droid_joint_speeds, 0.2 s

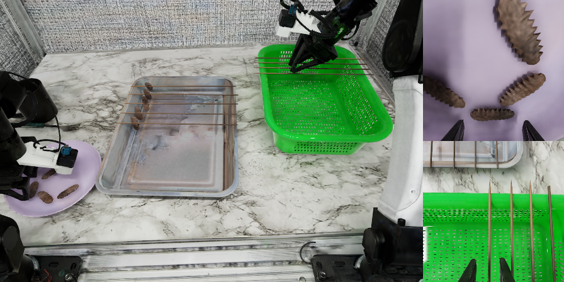R joints -3 130 120 -79 -33 -90, 453 -237 131, 6 54 -84, 100 -6 3, 20. L joints 11 77 40 -55 -8 90, 175 361 33, -6 12 -99, -98 -17 4, 54. Camera -124 -39 500, 66 2 -75, 0 -100 -2

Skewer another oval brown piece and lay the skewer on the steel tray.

[-0.01, 0.00, -0.21, 0.19, 0.00, -0.01, 0.79, 0.01, 0.04, -0.08, 0.11, 0.00, 0.01, 0.41]
